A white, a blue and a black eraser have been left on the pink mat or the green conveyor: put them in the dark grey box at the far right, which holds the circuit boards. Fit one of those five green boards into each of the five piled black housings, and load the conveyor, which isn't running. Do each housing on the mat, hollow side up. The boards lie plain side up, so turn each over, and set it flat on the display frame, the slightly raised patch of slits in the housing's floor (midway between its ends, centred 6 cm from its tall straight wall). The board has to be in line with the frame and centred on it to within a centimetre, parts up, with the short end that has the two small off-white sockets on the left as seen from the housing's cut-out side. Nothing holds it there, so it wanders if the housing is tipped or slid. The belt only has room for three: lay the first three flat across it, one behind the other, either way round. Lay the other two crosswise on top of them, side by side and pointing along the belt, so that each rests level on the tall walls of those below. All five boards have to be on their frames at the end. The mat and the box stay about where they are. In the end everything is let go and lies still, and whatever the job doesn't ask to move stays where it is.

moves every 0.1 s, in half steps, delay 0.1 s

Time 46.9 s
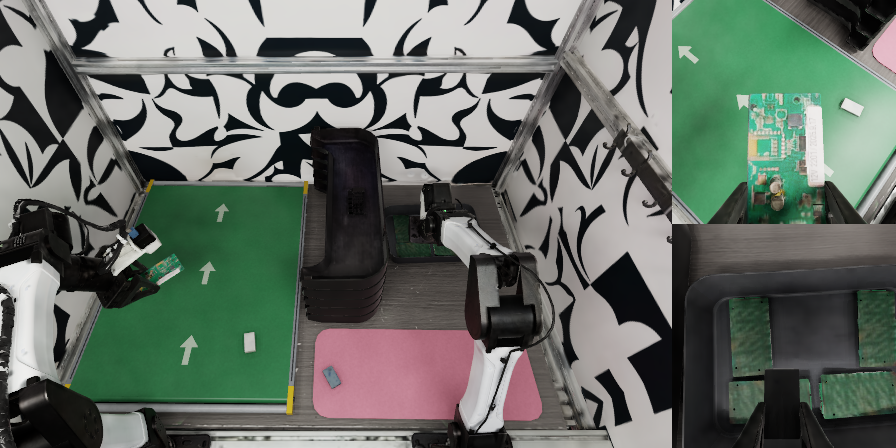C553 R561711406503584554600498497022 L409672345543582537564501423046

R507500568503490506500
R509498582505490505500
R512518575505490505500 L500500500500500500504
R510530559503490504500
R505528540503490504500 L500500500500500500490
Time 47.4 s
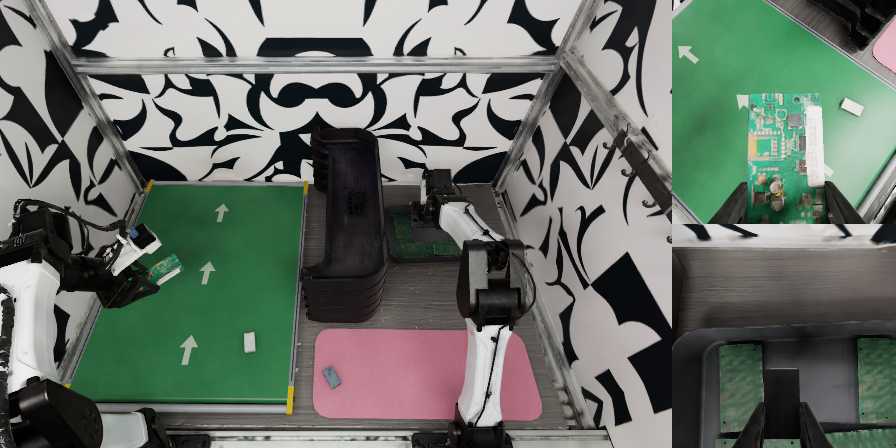C553 R563714420502583556600498499022 L409672345543582537564501423046

R502528528503492506500
R499522522505492505500
R499516524509494507500 L500500500500500500504
R501518522509494507500
R500520518507494505500 L500500500500500500490
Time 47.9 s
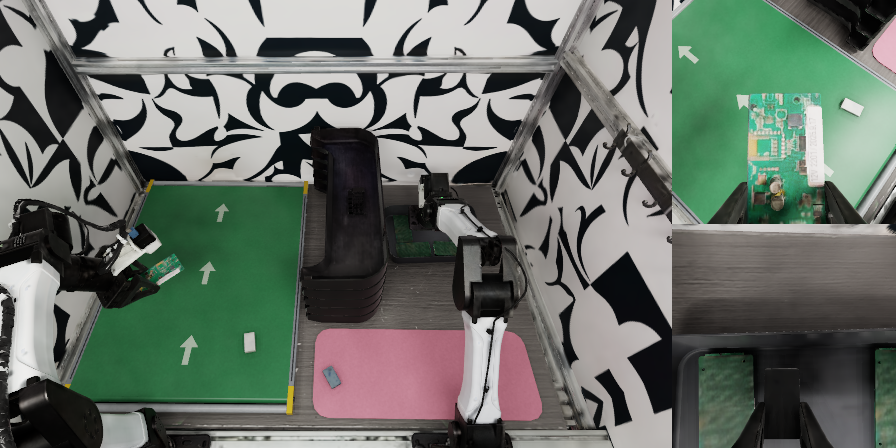C553 R564721422502584555600498500022 L409672345543582537564501423046

R502524512505494505500
R501526510503494506500
R501528506501494506500 L500500500500500500504
R501522508503494506500
R501520506503494506500 L500500500500500500490
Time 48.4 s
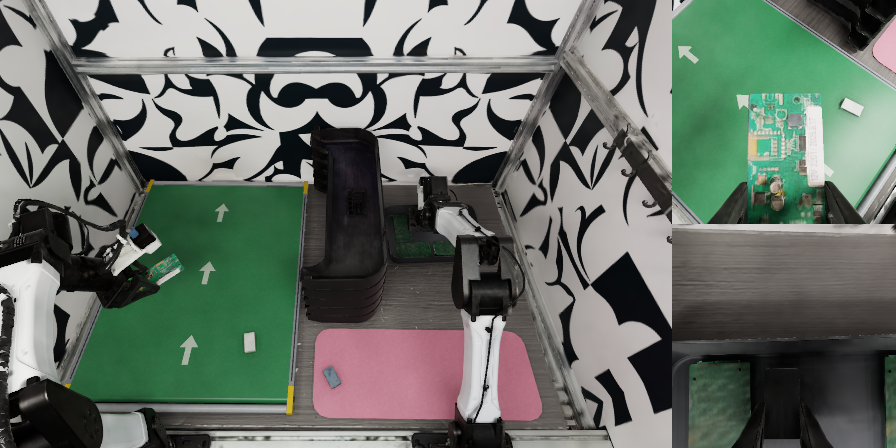C553 R564724423502583556600498500022 L409672345543582537564501423046

R499520506503494506500
R499516506501494506500
R499514506501494506500 L500500500500500500504
R501510506501494506500
R501506506503494506500 L500500500500500500490
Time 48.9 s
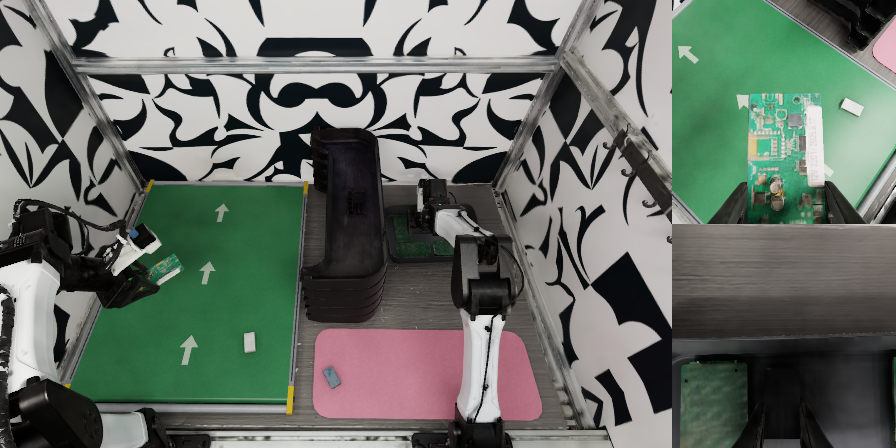C553 R564726423502583556600498500022 L409672345543582537564501423046

R499506506503494506500
R501506506503496506500
R501506504501496504500 L500500500500500500504
R498506502
R498504500 L500500500500500500490
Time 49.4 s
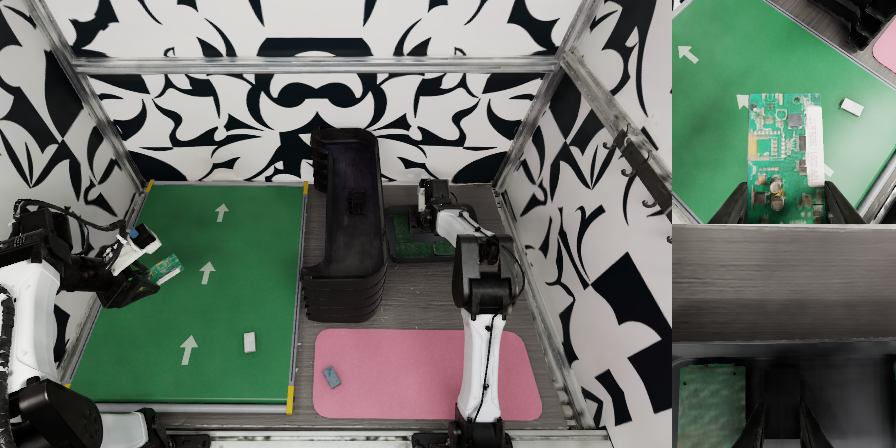C553 R564726424499582557600500502022 L409672345543582537564501423046

hold
R498496502
R500494502 L500500500500500500504
R500496502
R500496502 L500500500500500500490
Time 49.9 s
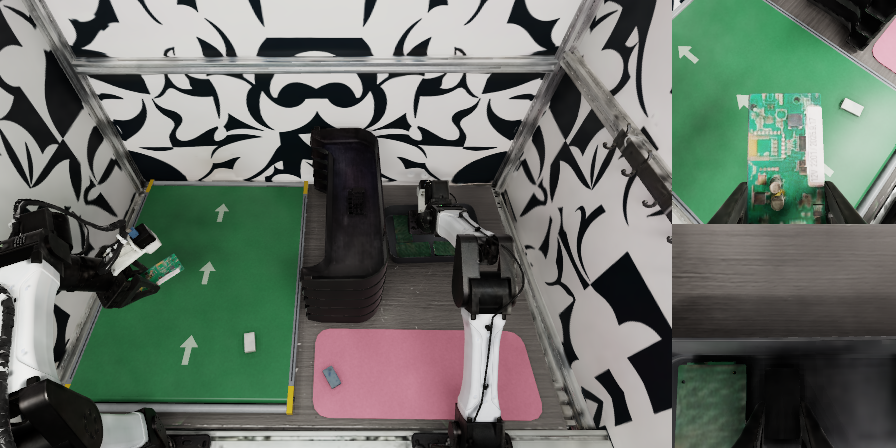C553 R564727424498583556600500503022 L409672345543582537564501423046

R500496502
R500496502 L500500500500500500504
R500496502
R500496502 L500500500500500500490
R500496502502500500514
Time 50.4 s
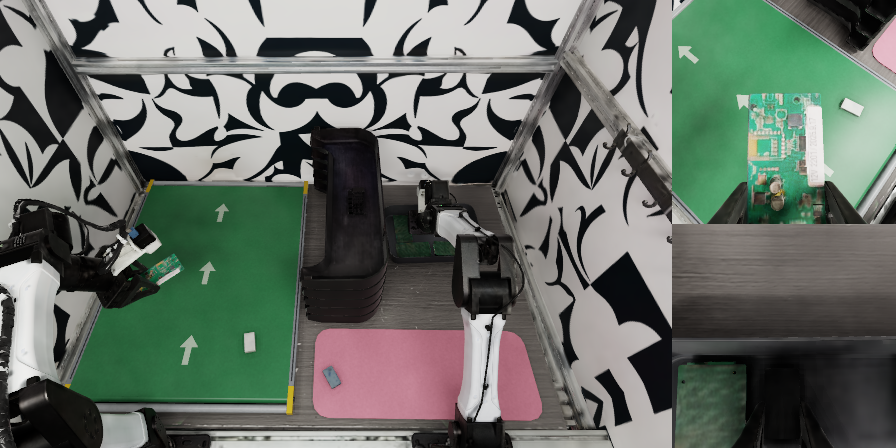C553 R564727424498583556600500503022 L409672345543582537564501423047

R500496502502500500509
R500496502502500500505 L500500500500500500504
hold
L500500500500500500490
hold
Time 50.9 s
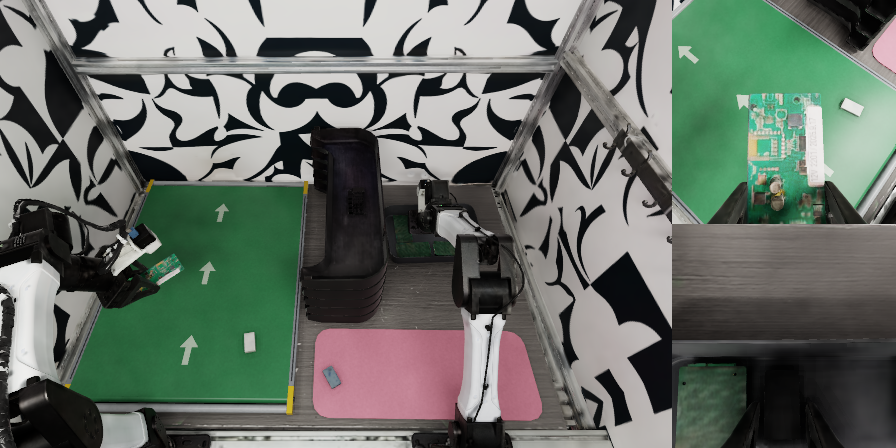C553 R564727424498582557600500503031 L409672345543582537564501423047

L500500500500500500504
R500490498
R500480498 L500500500500500500490
R500456498
R500432498
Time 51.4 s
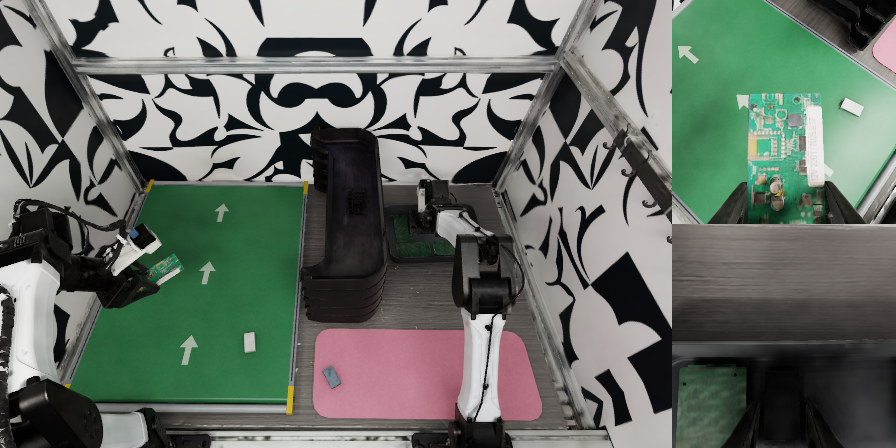C553 R564727424498582557600500503031 L409672345543582537564501423046

R495394493 L500500500500500500504
R490362489
R480336474504500503500 L500500500500500500490
R473328463504500503500
R465334446503500506500
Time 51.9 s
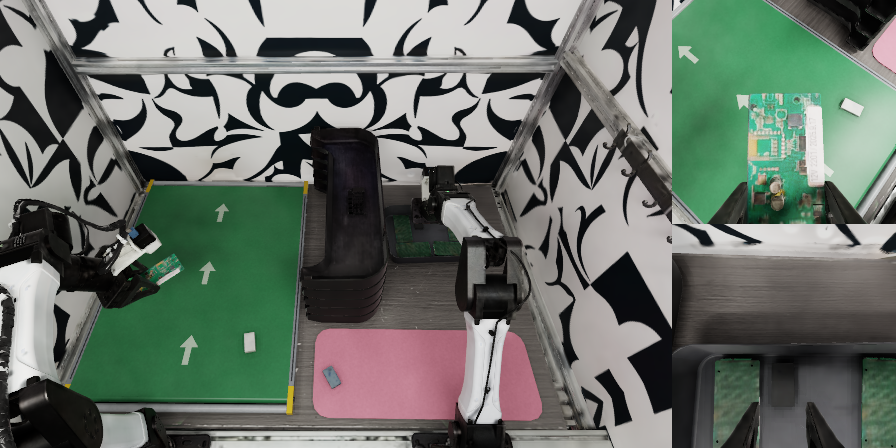C553 R564711423498582557600501503031 L409672345543582537564501423046

R453348432499500506500 L500500500500500500504
R441360421497498506500
R436364416497500506500 L500500500500500500490
R432370412497500508500
R429374409497500508500
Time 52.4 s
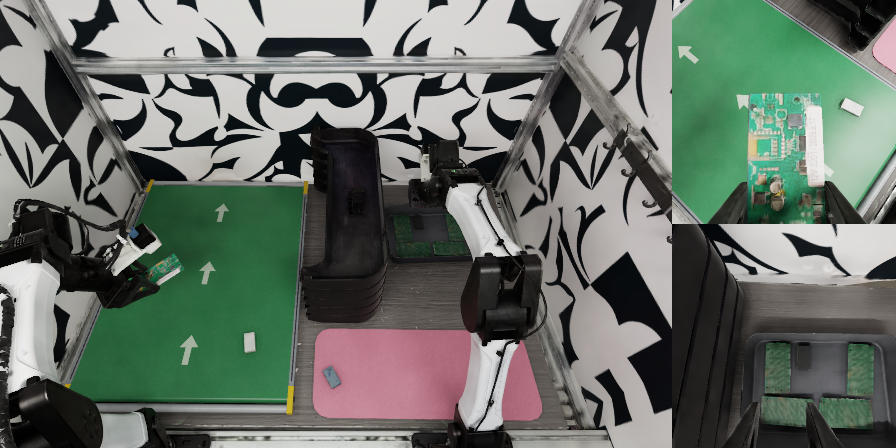C553 R554684413494580559600503506031 L409672345543582537564501423046

R425382405497500506500 L500500500500500500504
R419392404497502506500
R424412411497502506500 L500500500500500500490
R431430420497502504500
R442442427497504504500
